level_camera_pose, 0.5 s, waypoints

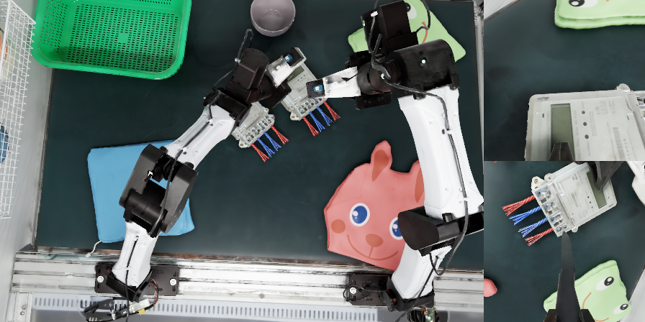R 224 723 257, -9 97 24, -18 -25 95, 18. L 113 877 331, 69 57 45, 54 1 -84, 0. Camera 940, 0 99 13, 100 0 0
R556681314491597524482475595018 L528719333569557545554501416000

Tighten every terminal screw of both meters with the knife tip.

R556683315491597521482478596000 L528722332568559543554500416000
